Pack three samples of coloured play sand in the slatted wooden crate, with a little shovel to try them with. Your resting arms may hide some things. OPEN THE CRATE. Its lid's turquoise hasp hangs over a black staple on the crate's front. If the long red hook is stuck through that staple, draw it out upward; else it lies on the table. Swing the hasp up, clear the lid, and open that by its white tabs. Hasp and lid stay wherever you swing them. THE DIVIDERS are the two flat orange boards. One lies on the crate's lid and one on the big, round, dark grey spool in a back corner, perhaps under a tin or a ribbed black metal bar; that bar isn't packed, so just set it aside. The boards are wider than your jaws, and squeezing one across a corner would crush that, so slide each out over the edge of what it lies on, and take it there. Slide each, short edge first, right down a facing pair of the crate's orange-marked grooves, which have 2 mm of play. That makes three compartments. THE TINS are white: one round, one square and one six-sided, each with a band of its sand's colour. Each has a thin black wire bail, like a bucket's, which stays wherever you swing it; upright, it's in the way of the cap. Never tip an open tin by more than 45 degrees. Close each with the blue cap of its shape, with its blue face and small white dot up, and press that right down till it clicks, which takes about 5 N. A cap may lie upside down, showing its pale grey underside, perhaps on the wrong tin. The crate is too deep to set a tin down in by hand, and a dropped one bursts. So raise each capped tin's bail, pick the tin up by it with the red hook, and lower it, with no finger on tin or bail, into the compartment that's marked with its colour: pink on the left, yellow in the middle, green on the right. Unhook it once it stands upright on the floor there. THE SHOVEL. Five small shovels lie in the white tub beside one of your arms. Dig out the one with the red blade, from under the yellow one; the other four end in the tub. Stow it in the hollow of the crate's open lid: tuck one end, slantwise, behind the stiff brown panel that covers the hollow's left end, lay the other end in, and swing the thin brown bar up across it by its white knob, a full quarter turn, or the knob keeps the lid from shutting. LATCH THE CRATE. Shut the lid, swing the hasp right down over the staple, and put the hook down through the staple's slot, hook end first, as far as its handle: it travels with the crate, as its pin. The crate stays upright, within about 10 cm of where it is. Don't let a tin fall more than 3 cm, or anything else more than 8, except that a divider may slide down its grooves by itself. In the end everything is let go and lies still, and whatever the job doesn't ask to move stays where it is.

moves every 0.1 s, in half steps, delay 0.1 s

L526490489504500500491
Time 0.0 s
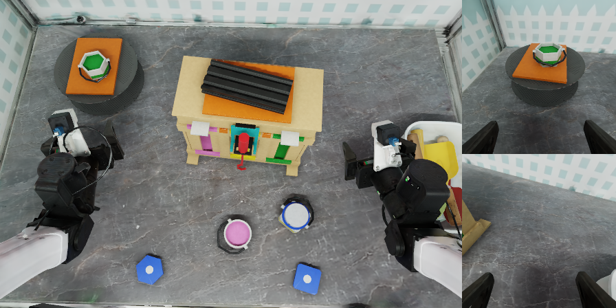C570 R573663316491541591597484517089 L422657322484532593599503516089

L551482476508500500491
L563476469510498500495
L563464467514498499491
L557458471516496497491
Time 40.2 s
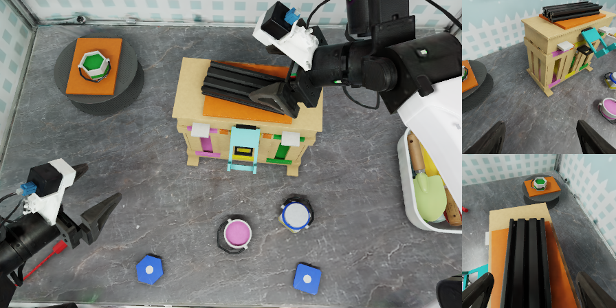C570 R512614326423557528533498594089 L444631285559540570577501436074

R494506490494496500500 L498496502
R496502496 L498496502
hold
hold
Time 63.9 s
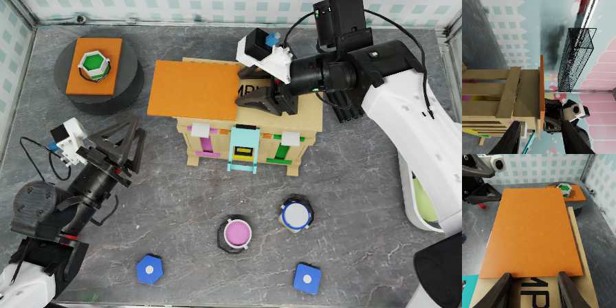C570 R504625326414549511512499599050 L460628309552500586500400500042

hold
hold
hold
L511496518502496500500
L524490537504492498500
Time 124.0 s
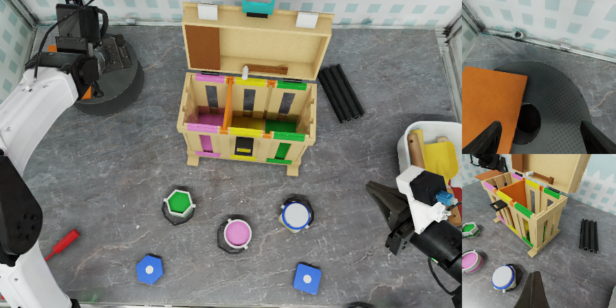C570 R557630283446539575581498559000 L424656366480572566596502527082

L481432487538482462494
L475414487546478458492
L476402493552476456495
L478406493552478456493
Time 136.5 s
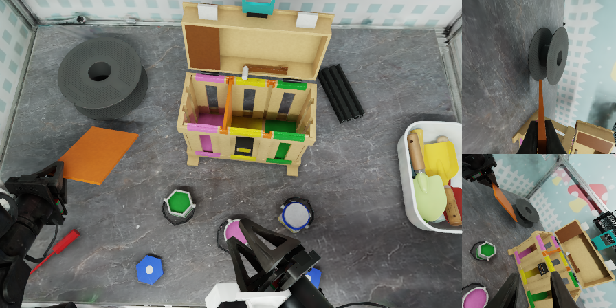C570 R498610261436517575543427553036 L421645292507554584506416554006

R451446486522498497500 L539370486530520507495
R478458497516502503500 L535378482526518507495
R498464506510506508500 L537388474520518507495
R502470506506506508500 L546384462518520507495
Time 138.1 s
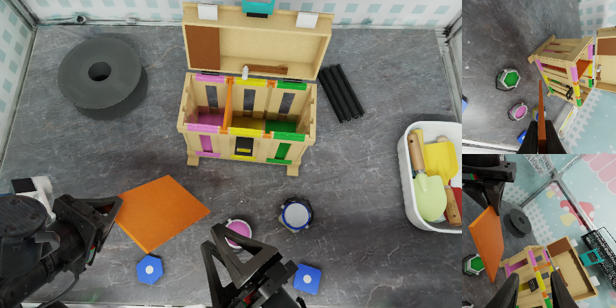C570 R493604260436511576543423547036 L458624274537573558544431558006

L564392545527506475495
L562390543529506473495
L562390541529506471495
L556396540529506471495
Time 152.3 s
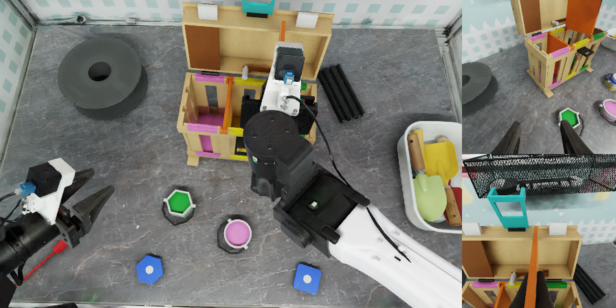C570 R519607324512513598599500488006 L444631286559539571577501436040

R500514500506500502495
R500512500508500502495
R498508500510500500495
R498508498510500500495
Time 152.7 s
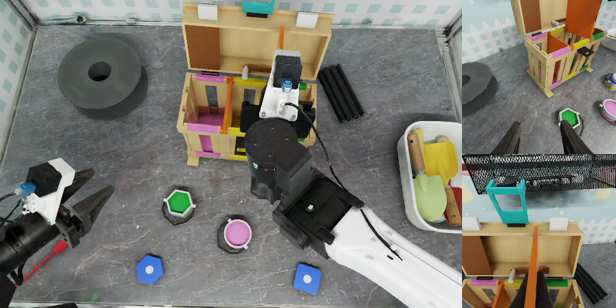C570 R519609323512510599599500488006 L444631286559539571577501436040

R498510498512500501495
R498512496512500501495
R498514494510500502495
R496516494510500500495
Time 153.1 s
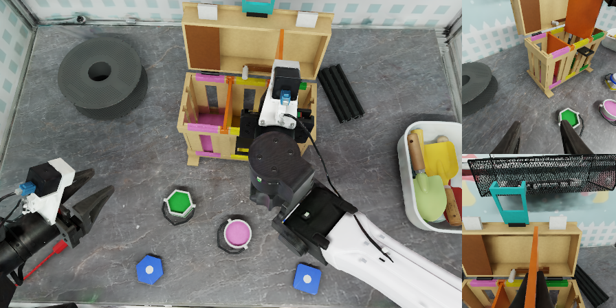C570 R519610322512504599599501488006 L444631286559539571577501436040

R496518494510500500495
R496520494506500498495
R494524496
R494522496502500496495
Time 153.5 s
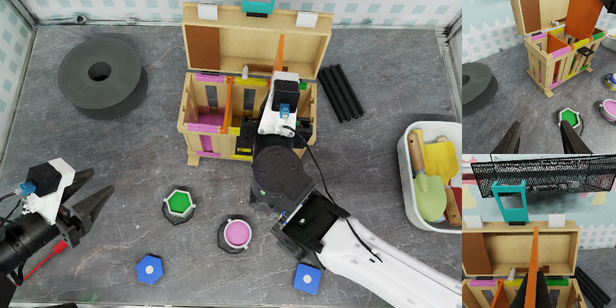C570 R519612321512501599599501488006 L444631286559539571577501436040

R496514494
R496512496
R496510496
R494510498
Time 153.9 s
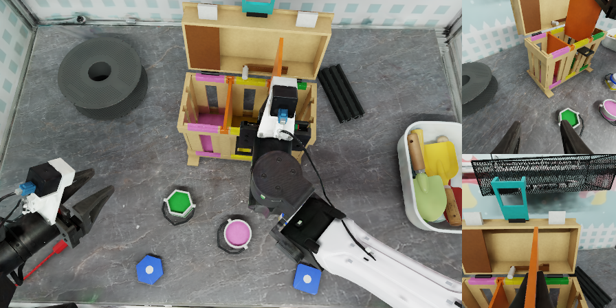C570 R519613320512499599599501488006 L444631286559539571577501436040

R496510498
R496510498
R496508498
R496508498
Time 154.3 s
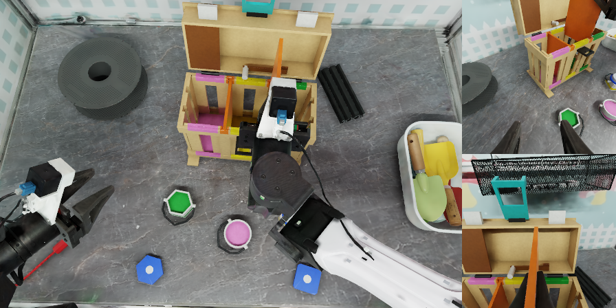C570 R518614320512499599599500488006 L444631286559539571577501436040

R498504498
hold
hold
R500512498502500500495
R500522498
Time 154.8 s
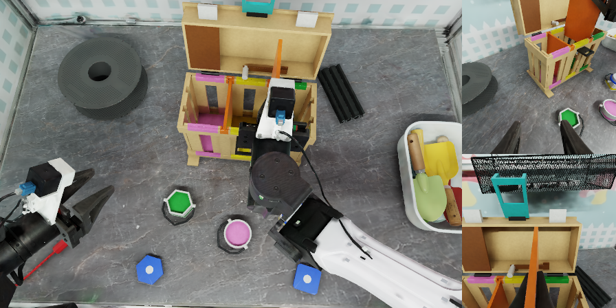C570 R518615320512499599599500488006 L444631286559539571577501436040

R500522500
R500518500
R502510500
R502510500
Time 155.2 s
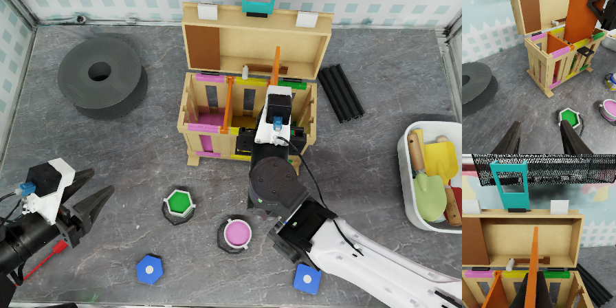C570 R518618320512499599599500488006 L444631286559539571577501436040

R500514500
R500516500500500500495
R500514500
R500506500
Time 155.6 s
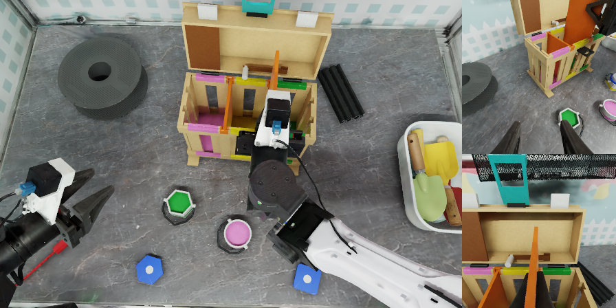C570 R518621320512499599599499488006 L444631286559539571577501436040

hold
hold
hold
hold
R500498500502500500534
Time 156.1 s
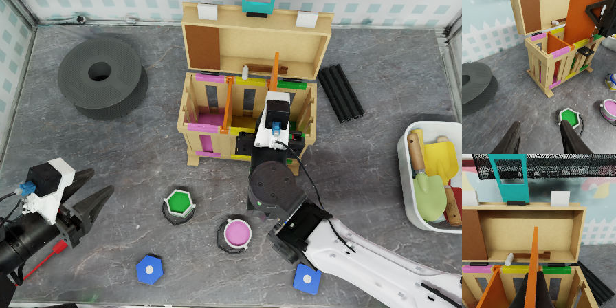C570 R518622320512499599599499488006 L444631286559539571577501436040

R502498500502500500534
R500498500500500500525
hold
hold
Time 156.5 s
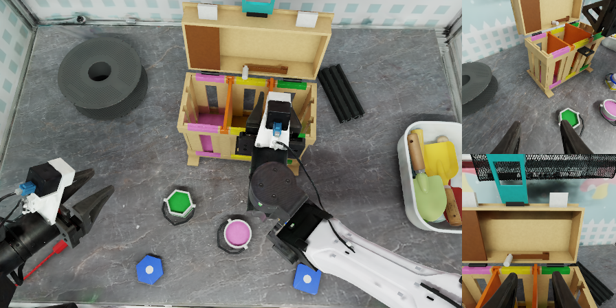C570 R519621320512499599599499488039 L444631286559539571577501436040

hold
hold
hold
hold
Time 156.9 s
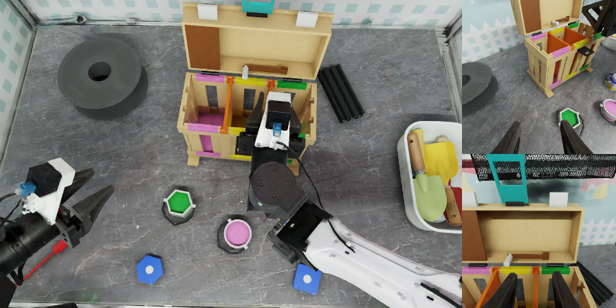C570 R519622320512499599599499488039 L444631286559539571577501436040

hold
hold
hold
R500496502
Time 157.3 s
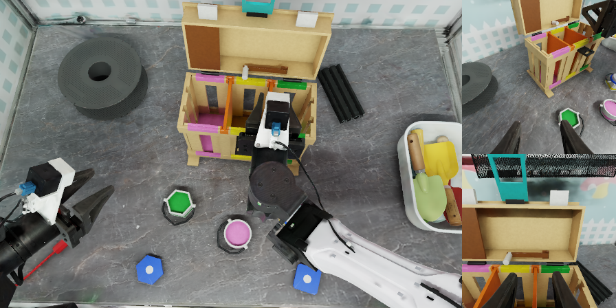C570 R519622320512500599599498488039 L444631286559539571577501436040

R500494500
R500494500
R498494500
R500494500
R500494500
R500496500
R500496500
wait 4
R497490472498498498500 L495524488486490505505
R494484446496498496500 L491548476474478507505
R505492428488482493500 L494556464464468510506
R525512425479470489500 L498556460456462510500
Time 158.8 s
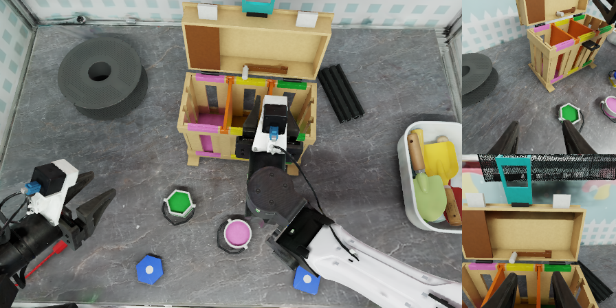C570 R517617312507500600600499493039 L444637282552550569581497441046

R547542434473462485500 L496546462456458510507
R551560442469458485500 L491542468456454510505
R536568458471464485500 L481524481468458507500
R532570457469462485500 L483512483474460507505
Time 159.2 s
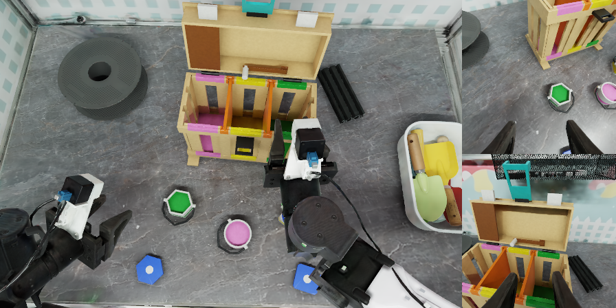C570 R526618304493508599600497508039 L447644275542565563587491451052

R536570452469458485500 L487512483474462507505
R536564454471462487500 L495508482478470505500
R538558448471460489500 L497510482478470503500
R534562444469454487500 L497512478476468503500
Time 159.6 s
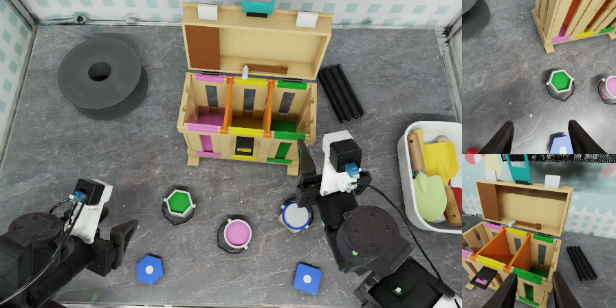C570 R534621299478517596597497523039 L447648272532575557593488464056

R528568449471460487500 L499506482482472503500
R530566445473456487500 L503510480478470503508
R529566441471452487500 L503514476474468503508
R545564440471454487500 L509520470470466505509
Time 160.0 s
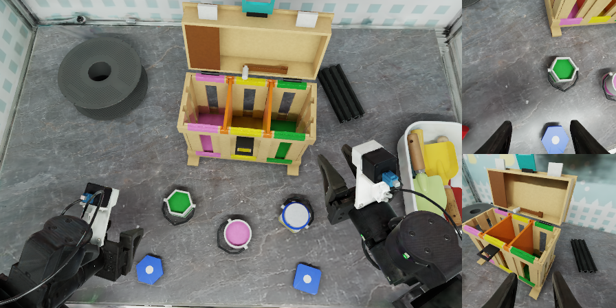C570 R544624293465526590593498536039 L449653267525584548596487475064

R541556436473452489500 L509522468468466505505
R537556440473452489500 L506524466468464505506
R538548444476454491500 L504522466468462505500
R514528453484460495500 L501510476478470505500
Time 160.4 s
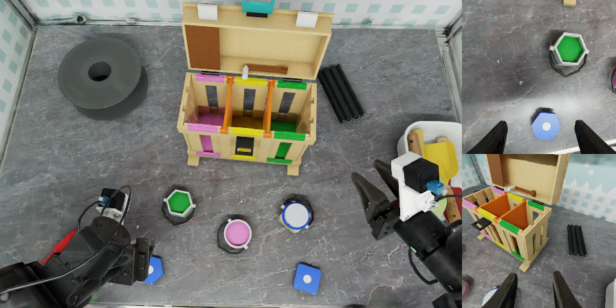C570 R560629287458537583589498546039 L452659260514594531599488492071

R486516463490464498500 L505512474476470505500
R467512471494468500500 L507516470474470503500
R475510481496478500500 L509508474478476501500
R483508489498486500500 L509510472478476501500
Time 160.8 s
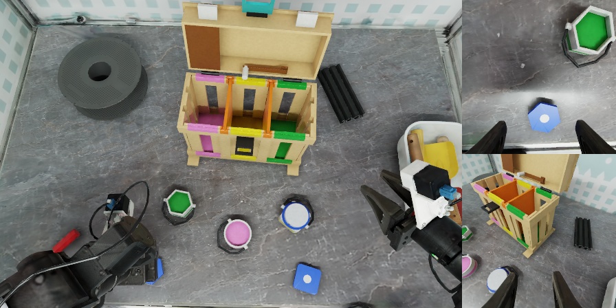C570 R558630284449540576583499556039 L452664256507598520600492506071

R490506492500490500500 L511508473478480501500
R492504494500492500500 L513510473478482503500
R494504496 L509504480482486503500
R498506498 L509500482486488501500
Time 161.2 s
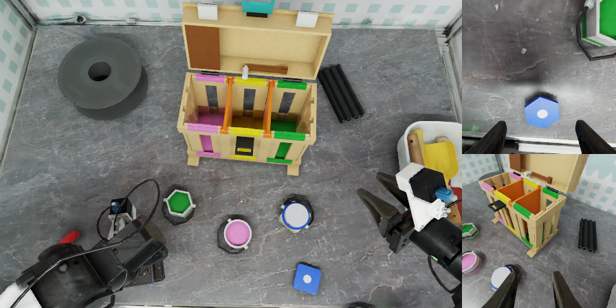C570 R557630283447540575581498559039 L454667253504599512599495514071

L507500484488488501500
L507502482486490503500
L505504480486490505500
L505504482486490505500
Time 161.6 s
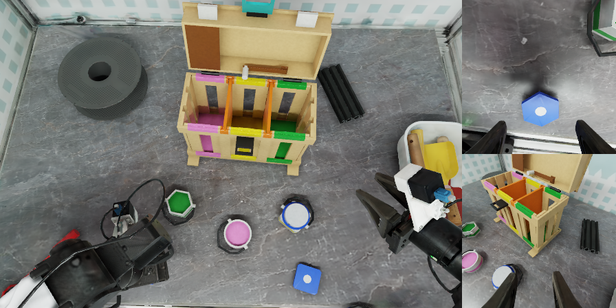C570 R557631283446540574580498560039 L455669251502600506598497520071

L505500484488492505500
L503496488490494502500
L504492490494496500500
L502490494
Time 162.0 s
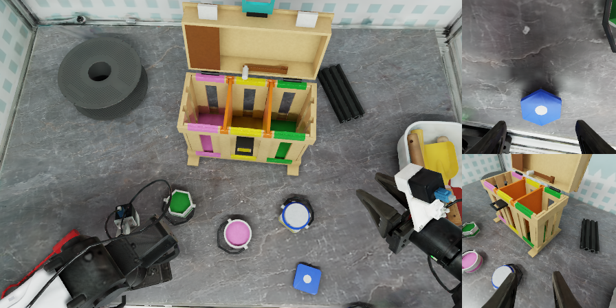C570 R557631283446540574580498559039 L455670250501600502598498522071

L502490494
L500490496
L500490496
L500492496
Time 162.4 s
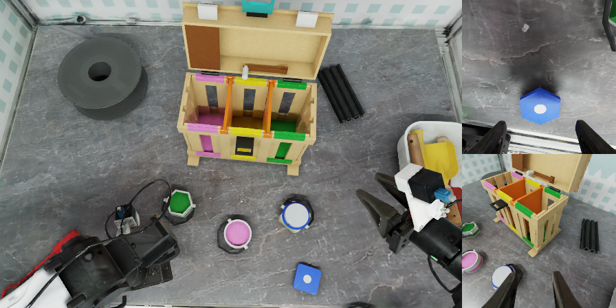C570 R557631283446540574580498559039 L456669250502600502597498523071

L498494494
L498498494
L498498496
hold
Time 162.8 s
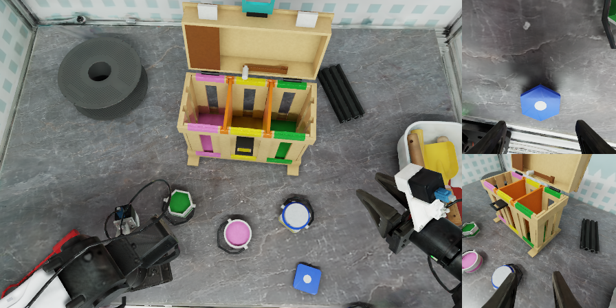C570 R557631283446540574580498559039 L455669249501600501597499523071

hold
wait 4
L504516506502498498500
L508528508
L508532508504498496500
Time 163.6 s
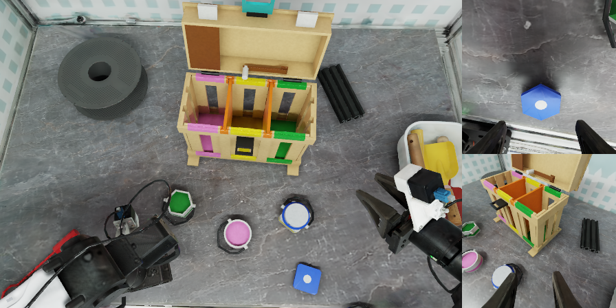C570 R557631283446540574580499559039 L456669250502600502597498523071

L502540504
L498538500
L498536500500498500500
L498528500
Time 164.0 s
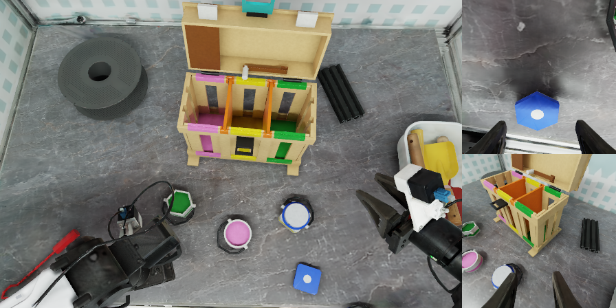C570 R557631283446540574580499559039 L456673250502600502597497524071

L496526500
L494526498498500502500
L492530494
L490532494496500504500
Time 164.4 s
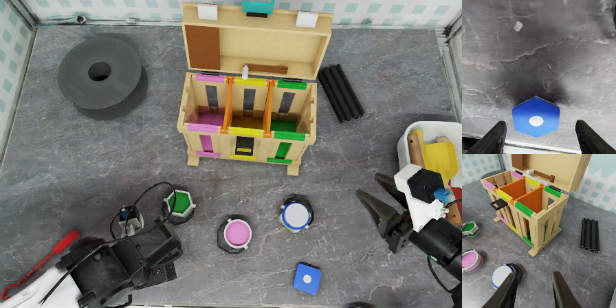C570 R557631283446540574580499559039 L456675250502600502597497524071

L492526494
L494520496
L494516498
L492516496
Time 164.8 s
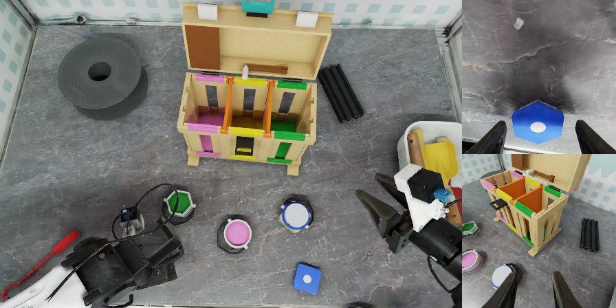C570 R557631283446540574581499559039 L456677250502600502597498524071

L492516496
L494512496
L498506498
hold
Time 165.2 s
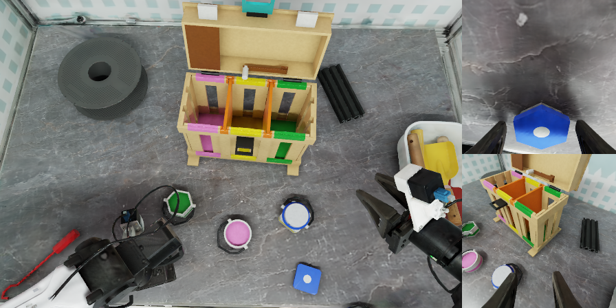C570 R557631283446540574581499559039 L456678249501600501597499524071

hold
L498500500500500502494
L498500500500500502494
L498500500500500502488
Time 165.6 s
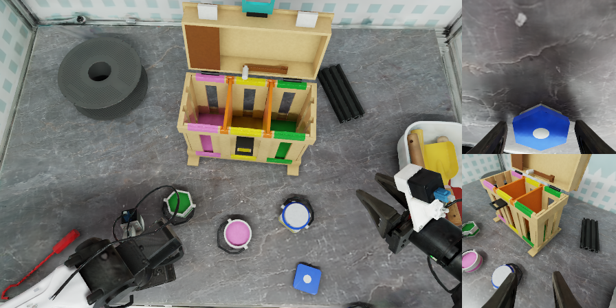C570 R557631283446540574581499559039 L456678249501600501597499524066

L498500500500500500488
L498500500500500500488
L498500500500500500488
L500500500500500500488
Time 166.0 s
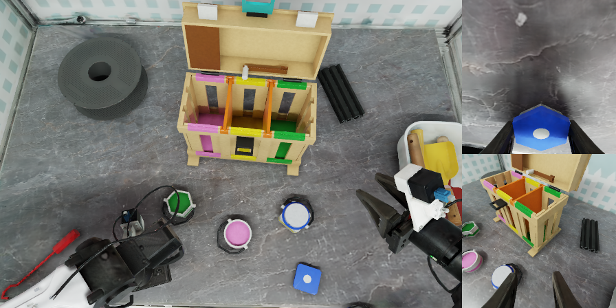C570 R557631283446540574581499559039 L456678249501600501597499524052

L500500500500500500488
L500500500500500500494
L500500500500500500494
L500500500500500500494
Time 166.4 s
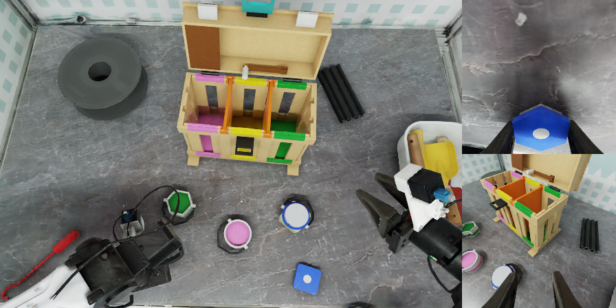C570 R557631283446540574581499559039 L456678249501600501597499524052

L500500500500500500504
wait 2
L496474498498500502500
L492448496496500504500
L509438520
L528436547502498500500
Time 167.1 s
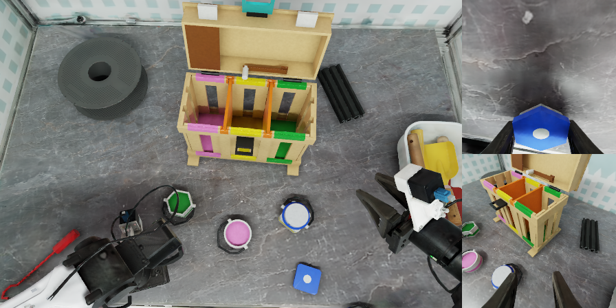C570 R557631283446540574581499559039 L456674250500600500597500524052

L537450560502496498500
L535462567
L533464571500496500500
L531466571
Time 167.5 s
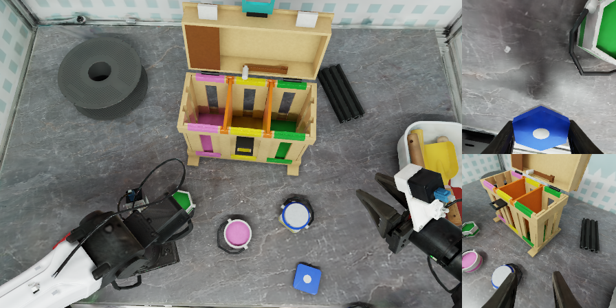C570 R557631283446540574581499559039 L462668260500600501596499527052

L531468575
L529472577500498500500
L527476575
L521482569500498500500
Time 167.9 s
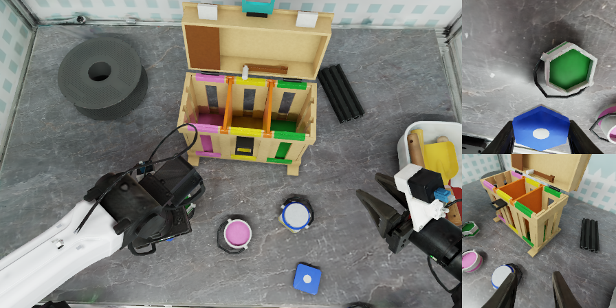C570 R557631283446540574581499559039 L467664273501600501596499529052

L517488559
L512492550500498498500
L510494542
L507494532
